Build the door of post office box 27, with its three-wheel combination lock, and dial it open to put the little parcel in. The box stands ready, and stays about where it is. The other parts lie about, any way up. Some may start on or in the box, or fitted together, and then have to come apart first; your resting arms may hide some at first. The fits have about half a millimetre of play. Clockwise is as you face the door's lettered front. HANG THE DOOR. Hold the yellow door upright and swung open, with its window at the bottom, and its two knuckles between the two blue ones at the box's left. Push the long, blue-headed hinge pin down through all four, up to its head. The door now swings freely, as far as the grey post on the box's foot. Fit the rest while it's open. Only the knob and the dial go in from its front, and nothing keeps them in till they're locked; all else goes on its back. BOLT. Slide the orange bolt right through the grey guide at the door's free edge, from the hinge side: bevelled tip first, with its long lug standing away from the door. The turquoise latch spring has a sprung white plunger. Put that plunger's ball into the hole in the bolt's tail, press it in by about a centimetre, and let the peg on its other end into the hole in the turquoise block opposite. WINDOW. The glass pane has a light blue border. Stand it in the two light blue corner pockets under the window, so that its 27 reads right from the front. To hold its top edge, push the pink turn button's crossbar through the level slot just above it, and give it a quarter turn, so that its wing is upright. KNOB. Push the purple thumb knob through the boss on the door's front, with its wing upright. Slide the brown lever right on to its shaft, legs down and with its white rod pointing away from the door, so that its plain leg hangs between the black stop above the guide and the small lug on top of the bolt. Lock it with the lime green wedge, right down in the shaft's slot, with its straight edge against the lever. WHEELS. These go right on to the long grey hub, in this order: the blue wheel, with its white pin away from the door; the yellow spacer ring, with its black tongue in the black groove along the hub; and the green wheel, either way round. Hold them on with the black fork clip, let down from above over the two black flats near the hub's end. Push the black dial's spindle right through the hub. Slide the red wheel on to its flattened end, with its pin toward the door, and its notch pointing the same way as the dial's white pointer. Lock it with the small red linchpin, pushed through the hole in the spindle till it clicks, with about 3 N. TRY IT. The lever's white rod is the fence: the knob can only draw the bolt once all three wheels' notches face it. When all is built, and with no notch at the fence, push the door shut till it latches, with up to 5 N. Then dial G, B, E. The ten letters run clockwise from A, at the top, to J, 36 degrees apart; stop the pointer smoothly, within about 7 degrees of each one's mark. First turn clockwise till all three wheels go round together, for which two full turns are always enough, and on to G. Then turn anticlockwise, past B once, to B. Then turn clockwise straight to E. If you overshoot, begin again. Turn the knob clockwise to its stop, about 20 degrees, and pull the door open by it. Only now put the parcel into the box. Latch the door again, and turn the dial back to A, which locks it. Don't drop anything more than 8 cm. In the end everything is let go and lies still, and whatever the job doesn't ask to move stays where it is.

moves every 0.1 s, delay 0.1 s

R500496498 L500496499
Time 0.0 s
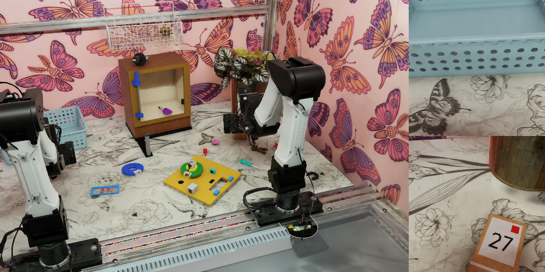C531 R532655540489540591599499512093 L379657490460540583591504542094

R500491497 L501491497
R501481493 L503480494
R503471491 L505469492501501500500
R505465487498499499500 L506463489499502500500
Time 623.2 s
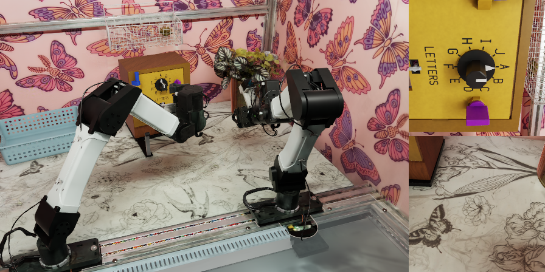C531 R531645530459545579589501546059 L475624525458499591501400500085

done
